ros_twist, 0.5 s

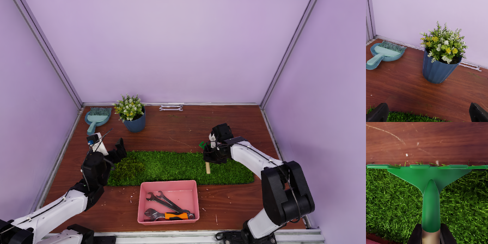R 328 -174 74, 28 31 -91, -4 -94 -33, 17. L 350 248 181, 98 5 -21, 10 -97 23, 91. Camera -108 -41 859, 64 -3 -76, -3 -100 1

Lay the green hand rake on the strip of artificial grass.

right_twist: {linear: {x: 0.076, y: 0.066, z: 0.052}, angular: {x: 0.71, y: 0.00, z: -0.01}}
right_gripper: {position: 0.000}
left_twist: {linear: {x: 0.014, y: -0.138, z: 0.020}, angular: {x: -0.65, y: 0.05, z: -0.19}}
left_gripper: {position: 0.077}
